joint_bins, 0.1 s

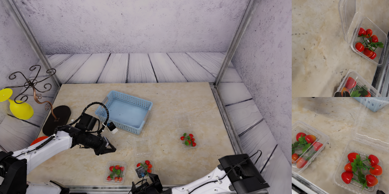R joints 106 75 35 -32 51 66, 68 -45 100, 72 39 -57, 49 -87 2, 68. L joints -23 78 43 -35 42 17, 205 96 102, -2 -72 -70, -74 -46 50, 0. Camera -131 -67 874, 66 0 -75, 0 -100 -1

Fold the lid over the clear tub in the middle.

128 125 125 128 128 127 218 127 132 129 134 128 128 0
